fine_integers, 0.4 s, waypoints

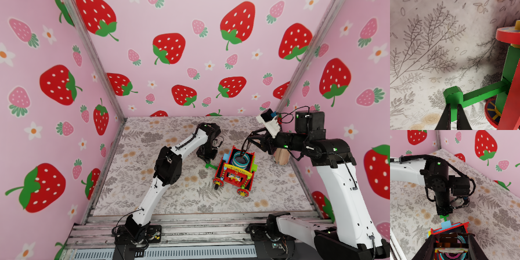R 257 -177 390, 59 63 -50, 74 -68 1, 38. L 337 -29 68, -12 -14 -98, -48 -86 18, 8. Camera -132 66 863, 67 -2 -74, -2 -100 1
25660,-17692,38979,-22218,-9866,-12825,3839,33672,-2944,6767,28749,-7538,-1259,770

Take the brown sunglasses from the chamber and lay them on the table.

25638,-17708,38909,-22285,-9835,-12779,3246,33113,-2954,8711,28440,-7437,-1170,652
